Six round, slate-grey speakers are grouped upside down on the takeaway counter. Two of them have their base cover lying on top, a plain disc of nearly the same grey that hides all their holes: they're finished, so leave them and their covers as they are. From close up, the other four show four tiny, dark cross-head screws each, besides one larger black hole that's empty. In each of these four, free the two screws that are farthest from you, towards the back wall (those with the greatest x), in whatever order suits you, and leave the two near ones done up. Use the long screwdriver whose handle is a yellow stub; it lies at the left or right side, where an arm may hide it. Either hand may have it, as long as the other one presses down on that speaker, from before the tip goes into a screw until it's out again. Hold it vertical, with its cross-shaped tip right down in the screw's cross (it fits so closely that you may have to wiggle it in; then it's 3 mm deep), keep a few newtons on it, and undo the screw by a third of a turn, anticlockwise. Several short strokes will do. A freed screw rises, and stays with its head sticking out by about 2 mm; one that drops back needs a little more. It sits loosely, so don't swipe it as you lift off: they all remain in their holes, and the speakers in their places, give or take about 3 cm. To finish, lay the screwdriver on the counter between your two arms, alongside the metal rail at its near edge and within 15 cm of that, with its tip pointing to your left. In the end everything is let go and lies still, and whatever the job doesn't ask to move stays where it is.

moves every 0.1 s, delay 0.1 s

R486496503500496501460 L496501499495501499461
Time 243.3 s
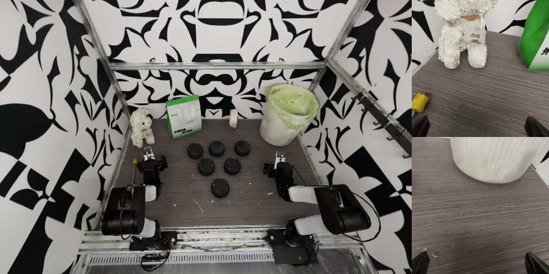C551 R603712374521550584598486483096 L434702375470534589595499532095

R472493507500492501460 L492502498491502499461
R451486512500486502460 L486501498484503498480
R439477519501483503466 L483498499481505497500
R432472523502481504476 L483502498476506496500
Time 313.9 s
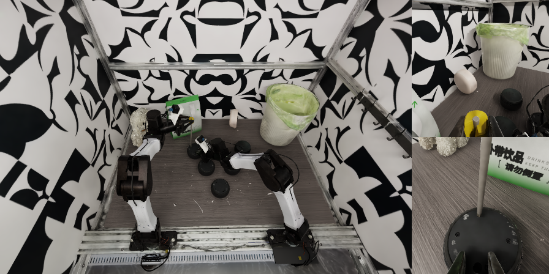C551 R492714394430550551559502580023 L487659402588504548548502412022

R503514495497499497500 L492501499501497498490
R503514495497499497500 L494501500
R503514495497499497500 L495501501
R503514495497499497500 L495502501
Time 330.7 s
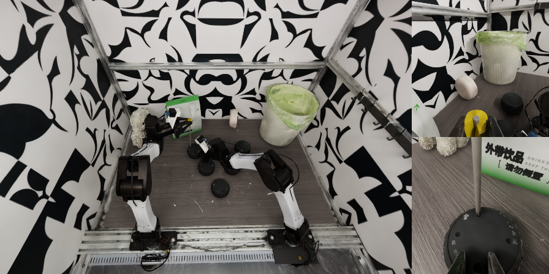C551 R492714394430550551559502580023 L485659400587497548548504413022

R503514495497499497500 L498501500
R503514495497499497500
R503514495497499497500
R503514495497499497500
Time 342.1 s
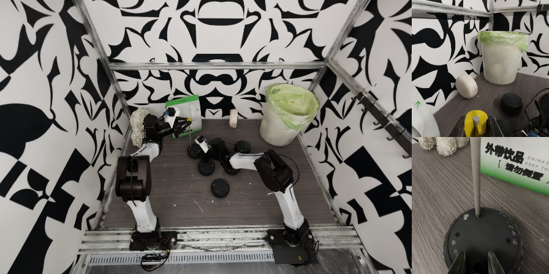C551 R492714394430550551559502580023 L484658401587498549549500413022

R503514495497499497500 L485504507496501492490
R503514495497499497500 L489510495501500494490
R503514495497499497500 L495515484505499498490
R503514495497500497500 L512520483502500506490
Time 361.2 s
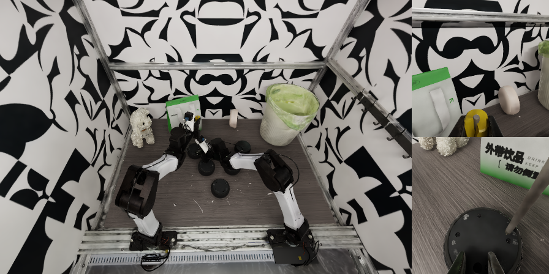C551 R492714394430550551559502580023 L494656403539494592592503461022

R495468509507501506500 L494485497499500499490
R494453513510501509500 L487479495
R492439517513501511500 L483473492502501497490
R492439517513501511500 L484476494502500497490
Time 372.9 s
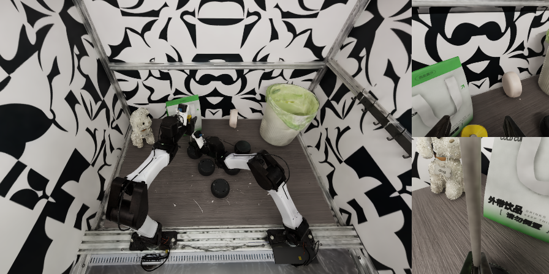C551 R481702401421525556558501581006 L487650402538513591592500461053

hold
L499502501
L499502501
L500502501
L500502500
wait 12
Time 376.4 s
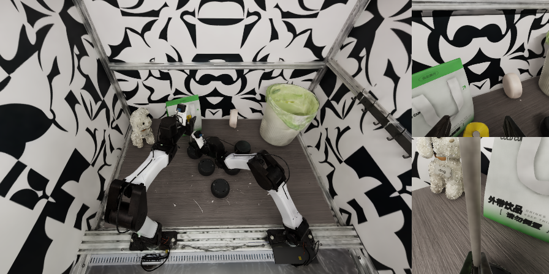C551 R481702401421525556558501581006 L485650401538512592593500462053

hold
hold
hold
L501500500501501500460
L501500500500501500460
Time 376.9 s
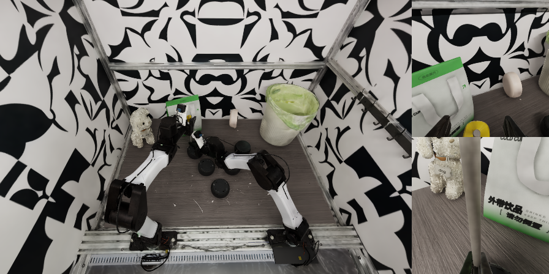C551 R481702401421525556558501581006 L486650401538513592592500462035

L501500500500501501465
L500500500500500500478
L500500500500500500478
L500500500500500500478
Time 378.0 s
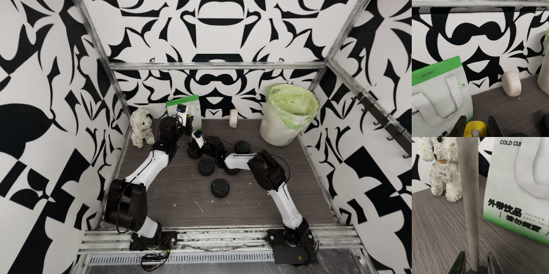C551 R481701401421523556558501581022 L486651401538513591592500461023

R501505500
R506503496
R511501492
R517506487496502495500
R520507487494504492500
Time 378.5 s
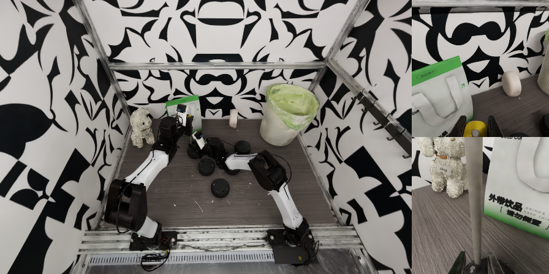C551 R483703398421526556558502581022 L486651401538513591592500461023

R518514490491507489500 L501496501
R516525491489508486500 L502493502
R512536493488507486500 L507495504502499500490
R510544492489506487500 L512497506
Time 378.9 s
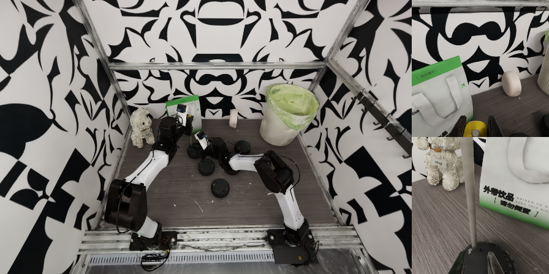C551 R488703397428535559564501577022 L486651401538513591592500461023

R507541491490503489500 L514502507
R505535491491502491500 L517506508
R504530493492501493500 L512503508
R504529493492501494500 L507504506
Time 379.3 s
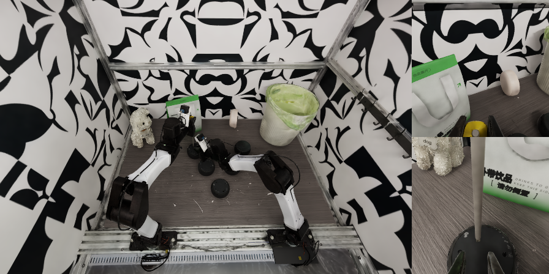C551 R490708396432543559566500575022 L490653401539514591592501461023

R503528493493500494500 L504505504502500499490
R503527492493500494500 L504507503
R503526493493500495500 L504510503
R503527492493500494500 L504509503
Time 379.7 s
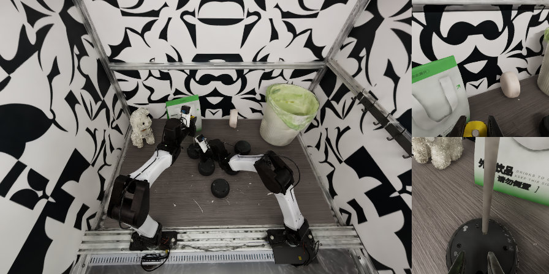C551 R491710395433546558566500575022 L490654402539512591592501461023

R504528492493500494500 L503506503
R504529491492500494500 L503505503
R504529491492500494500 L503505503
R504527492493500494500 L503505503
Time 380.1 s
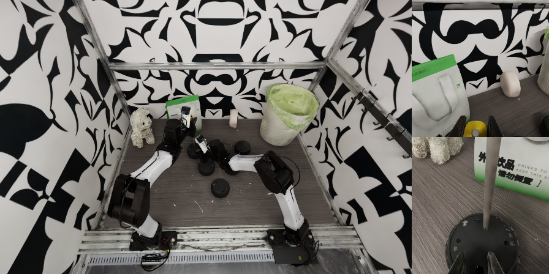C551 R491712394434548557566501575022 L490654402539512592592501461023

R503525493494500495500 L503505502
R502523493494500496500 L502503501
R502522494495500496500 L502501500
R502522494495500496500
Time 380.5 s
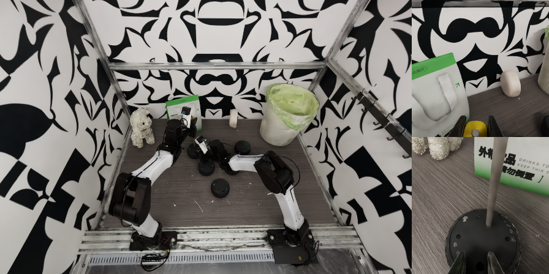C551 R492713394434550557566501575022 L490655403539512591592501461023

R502521494495500496500
R502521494495500496500
R501518495496500497500
R501516497497500498500
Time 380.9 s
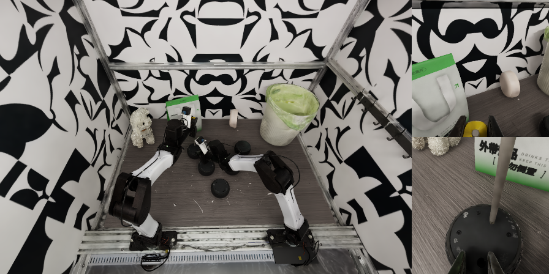C551 R492714393435552556566501575022 L491655403539512591592501461023

R501515497497500498500
R501515497497500498500
R502515497497500497500
R502514497497500497500
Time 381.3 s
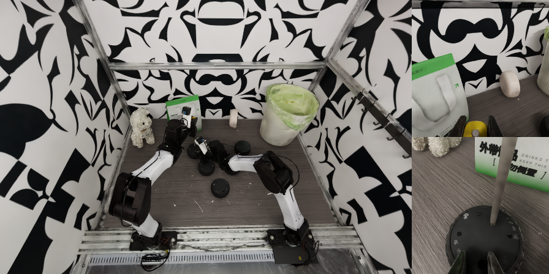C551 R492714393435550556566501575022 L491655403539512591592501461023

R503514496496500497500
R503514496496500497500
R503514496496500497500 L501502503499501500490
R503514496497500497500 L502503506
R503514496497500497500 L505503506499502500490
R503514496497500496500 L508499506
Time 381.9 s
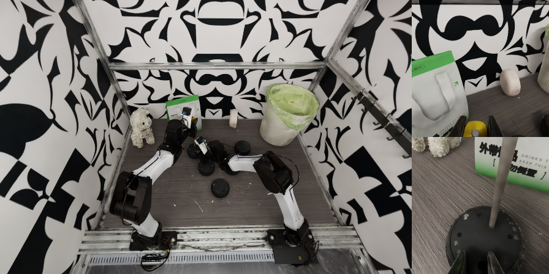C551 R491714393434550556566501575022 L491658404539514591592500461023

R503514496496500496500 L509495505
R503514496496500496500 L511496506
R503514496496500496500 L511497506
R503514496496500496500 L510499506
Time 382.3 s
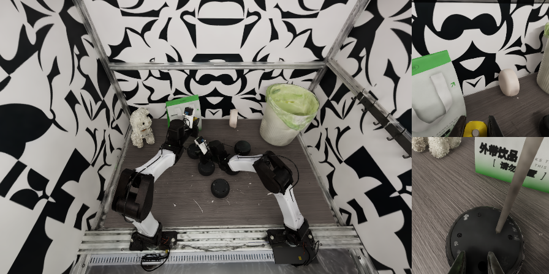C551 R491714393434550557566501575022 L494658405540513591591500459023

R503514496496500496500 L507499504
R503514496496500496500 L504499503
R503514496496500496500 L502499503
R503514496496500496500 L502499503
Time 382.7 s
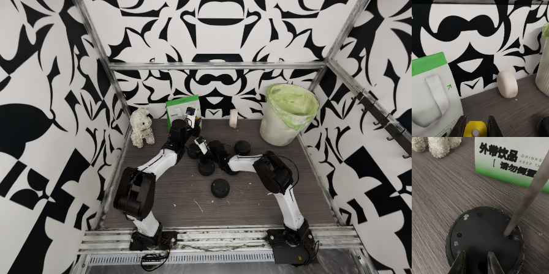C551 R491714393434550557566501575022 L495658405541512591591501459023

R503514496496500496500 L502499503
R503514496496500496500 L501499502
R503514496496500496500 L500501501
R503514496496500496500 L499503500498500500490
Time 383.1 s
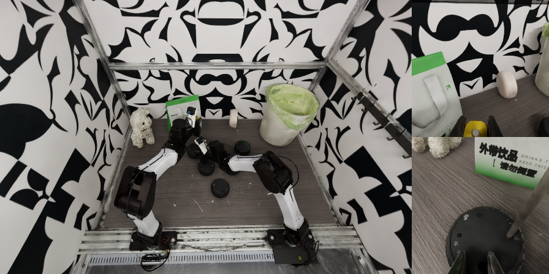C551 R491714393434550557566501575022 L496658406541512590591500459023

R503514496496500496500 L499513499495500502490
R503514496496500496500 L499524499491500503490
R503514496496500496500 L501525503489501503490
R503514496496500496500 L504525507486501503490
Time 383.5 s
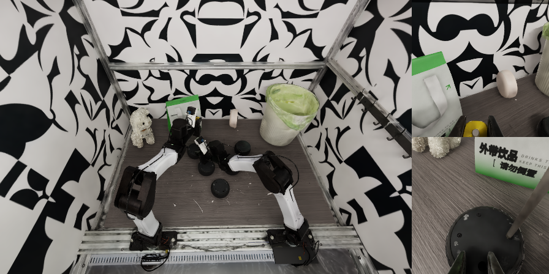C551 R491714393434550557566501575022 L496658406541513590591500459023

R503514496496500496500 L493520507489501499490
R503514496496500496500 L481515505493500493490
R503514496496500496500 L483516490500500495490
R503514496496500496500 L487519479505499499490
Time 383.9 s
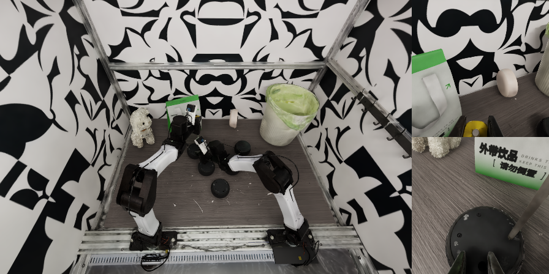C551 R491714393434550557566501575022 L493659409541514590591494460023

R503514496496500496500 L504524475503500508490
R503514496496500496500 L514531479497500516490
R503514496496500496500 L519532494489501517490
R503514496496500496500 L516532505482502514490
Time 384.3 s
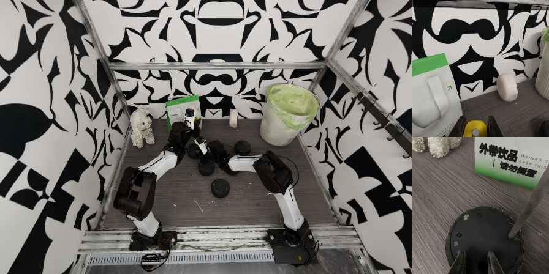C551 R491714393435550557566501575022 L497658404540509591591503459023

R503514496496500496500 L498526517480501505490
R503514496496500496500 L485520521482501497490
R503514496496500496500 L475516508491500492490
R503514496496500496500 L468512499499499489490
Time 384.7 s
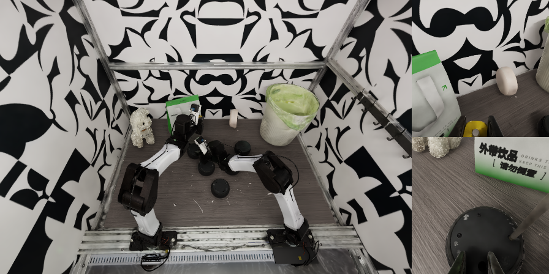C551 R491714393435550557566501575022 L496659410541519589591497459023

R503514496496500496500 L483516482504499496490
R503514496496500496500 L499520470507499503490
R503514496496500496500 L515526473501499512490
R503514496496500496500 L526533480495500518490
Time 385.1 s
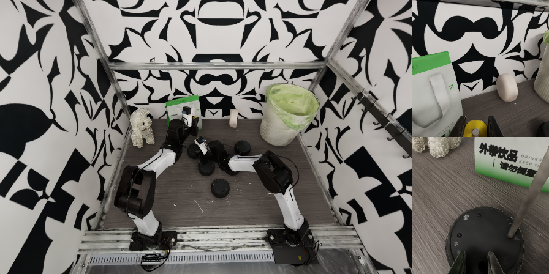C551 R491714394435550557566501575022 L494658405540508591592497460023

R503514496496500496500 L522532497486501516490
R503514496496500496500 L513530510480502511490
R503514496496499496500 L496526516480502502490
R503514496496500496500 L485522513484501496490
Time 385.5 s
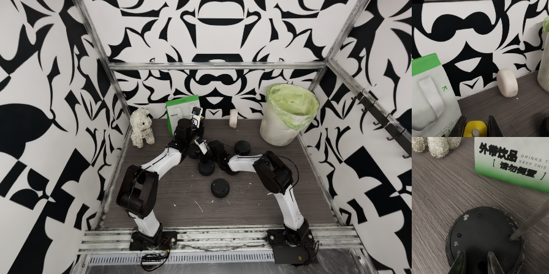C551 R491714394435550557566501575022 L500659408539517590591505460023

R503514496496500496500 L481518508488501492490
R503514496496500496500 L483515499494501494490
R504514496496500496500 L488513492499501497490
R503514496496500496500 L491512487503501499490
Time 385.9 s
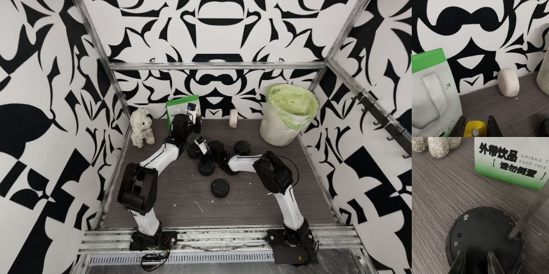C551 R491714394435550557566501575022 L495659410540517590592496460023

R503514496496500496500 L491511486
R503514496496499496500 L498507489502501502490
R503514496496500496500 L504503491501501503490
R503514496496500496500 L504503492500501503490
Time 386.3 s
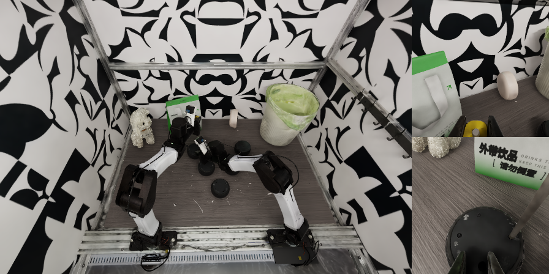C551 R491714394435550557566501575022 L495659408540513591592497460023

R504514496496500496500 L501504493500501503490
R503514496496499496500 L500504494500501503490
R503514496496499496500 L499504494
R503514496496500496500 L499504494
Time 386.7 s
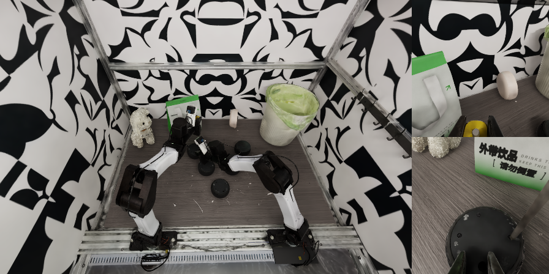C551 R491714394435550557566501575022 L496659407540513591591498460023

R504514496496500496500 L499503494
R503514496496500496500 L498504494
R503514496496500496500 L498504495
R503514496496500496500 L498504497
R503514496496500496500 L499503499
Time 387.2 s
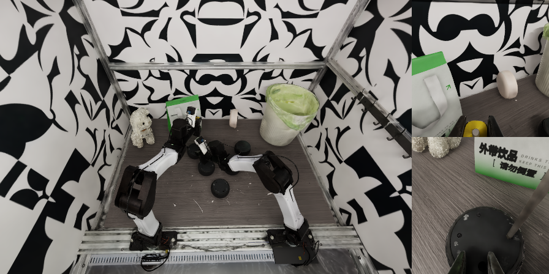C551 R491714394435550557566501575022 L495658406540512591591500459022

R503514496496499496500 L499504499
R503514496496499496500 L499503500
R503514496496500496500 L499503500
R504514496496500496500 L499503500
R504514496496500496500 L500503500
R503514496496500496500 L500503500
R503514496496500496500 L500503500
R503514496496500496500 L499503500
R503514496496499496500 L500503500
R503514496496499496500 L500503500
R503514496496500496500 L500503500
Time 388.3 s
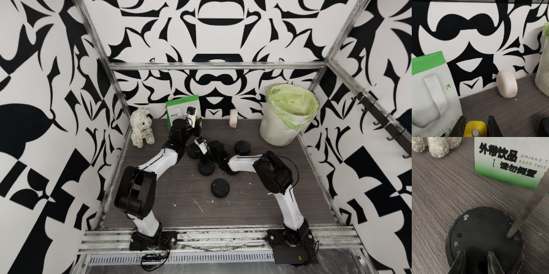C551 R491714394435550557566501575022 L496658406541513590591500459022

R504514496496500496500 L499503501
R504514496496500496500 L500503501
R503514496496500496500 L500503500
R503514496496500496500 L500503500
R503514496496500496500 L502478500506501497490
R503514496496499496500 L506453500513502495490
R503514496496500496500 L505454500513502495490
R503514496496500496500 L504455500513502495490
R503514496496500496500 L504456500513502494490
R504514496496500496500 L504456500513502494490
R503514496496499496500 L504456500513502494490
R503514496496499496500 L504456500513502494490
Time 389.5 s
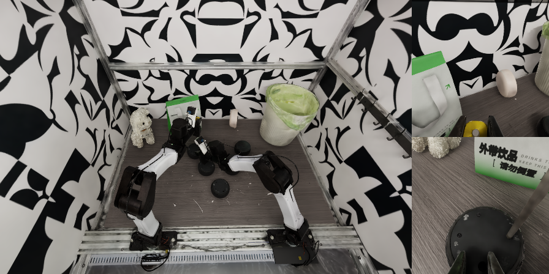C551 R491714394435550557566501575022 L496658406541513590591500458022

R503514496496500496500 L500464498509500496490
R504514496496500496500 L497474496506499498490
R504514496496500496500 L496482495504499499490
R504514496496500496500 L496493497
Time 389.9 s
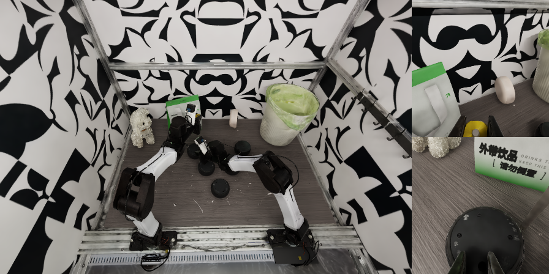C551 R491714394435550557566501575022 L496652405542509590591501458022

R503514496496500496500 L497501499501499500490
R503514496496500496500 L497505500
R503514496496500496500 L497508500
R503514496496499496500 L496510499500499500490
R504514496496500496500 L497513499
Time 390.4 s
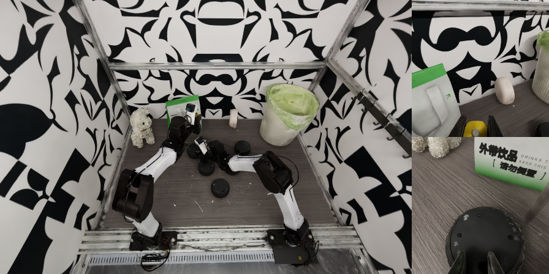C551 R491714394435550557566501575022 L496652405542509590591500458022

R503514496496500496500 L497511499500499500490
R504514496496500496500 L498508499
R503514496496499496500 L498505500
R503514496496499496500 L498504500
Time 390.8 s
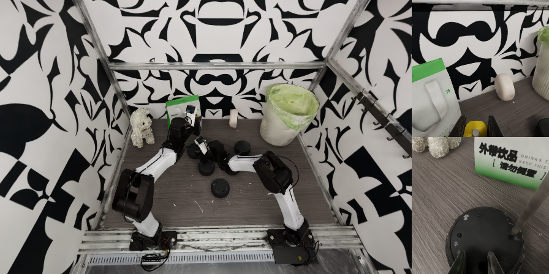C551 R491714394435550557566501575022 L496654404542511590591500458022

R503514496496500496500 L497504500
R504514496496500496500 L497504500
R504514496496500496500 L497504501
R503514496496500496500 L498501501
R504514496496500496500 L499498501
R503514496496500496500 L499498501
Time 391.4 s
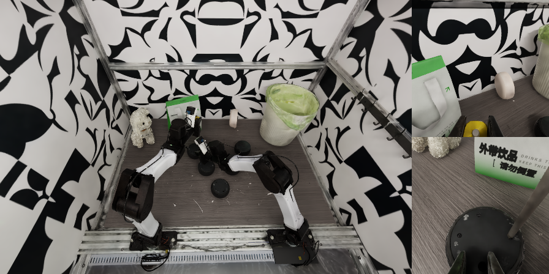C551 R491714394435550557566501575022 L496655404542510590591500458022

R503514496496500496500
R503514496496499496500
R504514496496499496500
R503514496496500496500 L500502501
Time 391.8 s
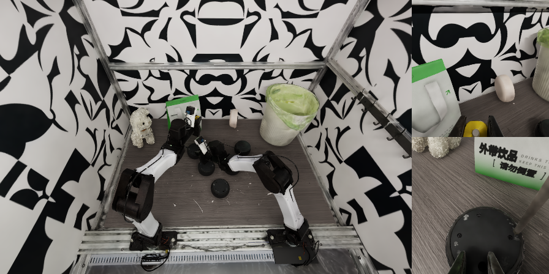C551 R491714394435550557566501575022 L496655404542508590591501458022

R504514496496500496500 L500502501
R504514496496500496500 L500502501
R503514496496500496500 L500502501
R503514496496500496500 L500502501
R503514496496500496500 L500502501
R504514496496500496500 L500502501
R504514496496499496500 L500502501
R503514496496499496500 L500502501
R503514496496500496500
R504514496496500496500
R504514496496500496500 L500502500
R504514496496500496500
R503514496496500496500
R504514496496500496500
R503514496496499496500 L501503503498499500490
R503514496496499496500 L503505506497498501490
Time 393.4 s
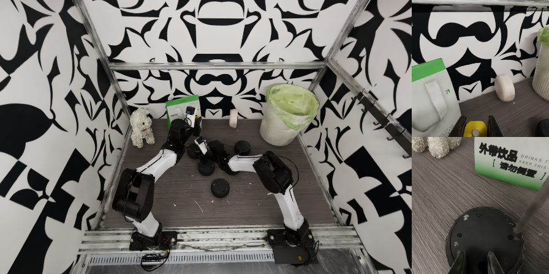C551 R491714394435550557566501575022 L496655404542509590591500458022

R503514496496500496500 L501507507497498500490
R504514496496500496500 L498504506
R504514496496500496500 L498499503
R503514496496500496500 L499498502
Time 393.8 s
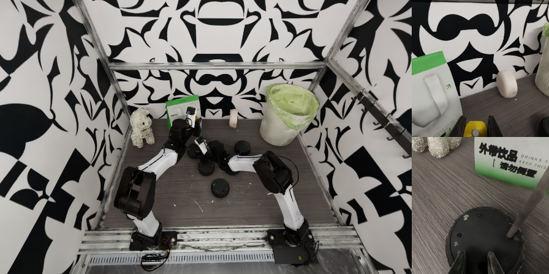C551 R491714394435550557566501575022 L495658405541513591591500459022

R503514496496500496500 L500498501
R503514496496500496500 L500498501
R504514496496500496500 L500498501
R503514496496499496500 L500498501
R503514496496499496500 L500500501
R504514496496500496500 L500502501500500500490
R504514496496500496500 L500513500496500501490
R504514496496500496500 L499523499492500503490
R504514496496500496500 L503524503490500503490
